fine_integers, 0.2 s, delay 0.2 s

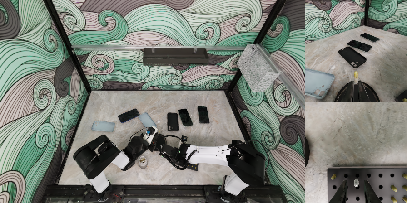R 188 -92 35, 42 -13 -90, -32 -95 -1, 27. L 283 35 115, 71 -67 -22, -69 -73 -1, 9. Camera -135 62 908, 64 0 -77, 0 -100 0
18777,-9221,3491,29592,-4830,6897,2712,28342,3453,11504,19936,-8049,16021,923

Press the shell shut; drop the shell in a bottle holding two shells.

18683,-9461,3379,29557,-4843,6830,2798,28347,3449,11535,19937,-8049,16021,680
